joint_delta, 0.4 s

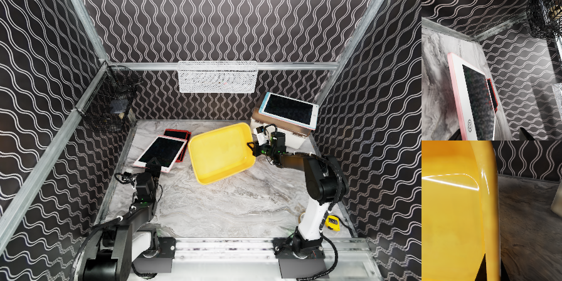R joints 8 111 59 21 -29 0, 482 -150 97, 67 59 -46, 54 -81 -24, 7. L joints 1 65 9 42 -8 -72, 326 335 131, 95 16 -26, 30 -31 90, 66. Camera -119 58 882, 62 0 -78, 1 -100 0

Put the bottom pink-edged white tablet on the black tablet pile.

R477629559862411534493 L564429572273737828507
